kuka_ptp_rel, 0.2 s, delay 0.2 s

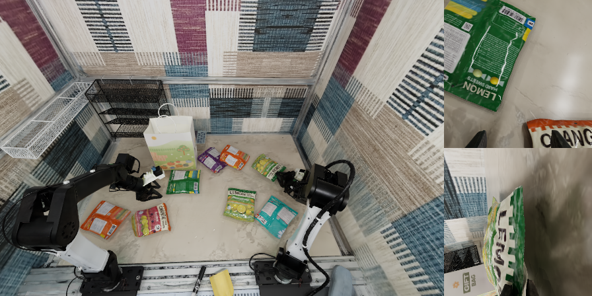R joints -29 117 42 40 -52 62, 418 -387 27, 82 44 -38, -34 -16 -93, 11. L joints -2 93 57 -42 39 61, 305 191 82, 12 -63 -77, -93 -34 14, 53. Camera -109 -69 807, 68 -3 -73, -4 -100 1

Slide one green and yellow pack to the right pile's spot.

R: PTP_REL {A1 -2.14, A2 -1.00, A3 -1.99, A4 -0.31, A5 -0.51, A6 -1.54}
R: GRIP(9.2)
L: PTP_REL {A1 -8.38, A2 -11.31, A3 -6.09, A4 -1.97, A5 -11.70, A6 -20.11}
L: GRIP(52.6)
